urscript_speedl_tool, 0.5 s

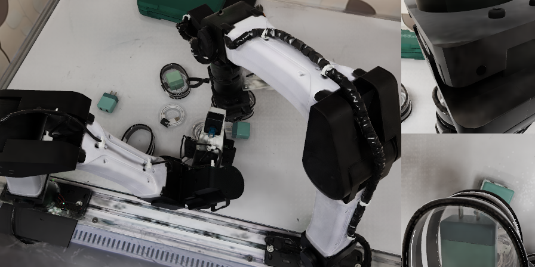R 64 588 354, 14 99 8, 20 5 -98, 76. L 34 586 308, 23 12 96, 97 2 -24, 7. Camera 698, 0 90 43, 100 0 0

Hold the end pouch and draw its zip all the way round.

speedl(in_tool([0.001, 0.003, 0.001, 0.00, 0.01, 0.00]), a=5) # right
rq_move(75) # right
speedl(in_tool([0.000, 0.001, -0.003, 0.00, 0.00, 0.00]), a=5) # left
rq_move(248) # left
